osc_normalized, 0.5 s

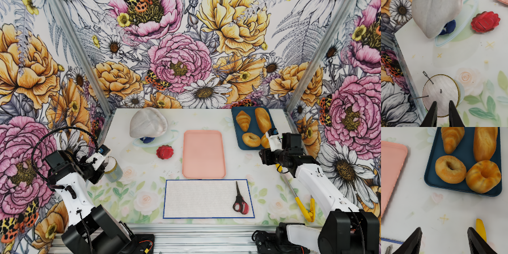R 339 -295 139, 66 11 -75, 17 -99 0, 59. L 270 424 174, 71 -19 -68, -53 -78 -33, 16. Camera -131 53 886, 65 0 -76, 0 -100 -1

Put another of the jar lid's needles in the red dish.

[0.000, 0.000, 0.000, 0.000, 0.000, 0.000, -0.28, -0.005, 0.066, -0.019, 0.011, 0.005, -0.015, 0.65]
